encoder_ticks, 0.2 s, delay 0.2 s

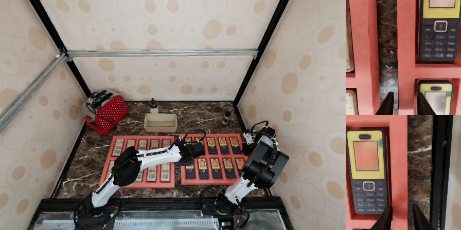R joints -40 99 61 -39 -10 -39, 284 -505 43, 29 0 -96, -1 -100 -1, 32. L joints -66 133 111 -61 -16 -66, 229 -117 44, 30 -1 -95, 0 -100 1, 32. Camera -129 -55 885, 64 -1 -77, -1 -100 0
1592,3175,2744,1606,1929,1610,32,1294,3559,3311,1354,1870,1296,32

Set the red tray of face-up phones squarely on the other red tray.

1591,3198,2741,1610,1927,1610,31,1294,3577,3306,1354,1872,1296,31
